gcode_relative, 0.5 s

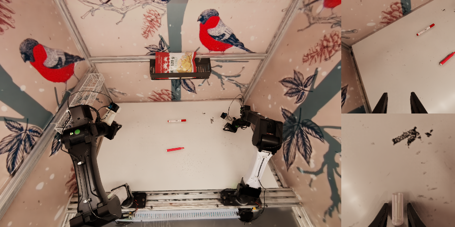R 448 -346 14, 28 40 -87, 82 -58 -1, 28. L 271 323 334, 67 -24 -70, -47 -87 -14, 30. Camera -116 63 881, 64 0 -77, -2 -100 -1

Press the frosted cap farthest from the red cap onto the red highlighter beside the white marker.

T1 G91 G1 X-0.4 Y-0.6 Z0.6 A0.0 B0.0 C0.0 S27.9
T2 G91 G1 X5.9 Y-97.1 Z-81.2 A0.3 B3.8 C-16.1 S29.9
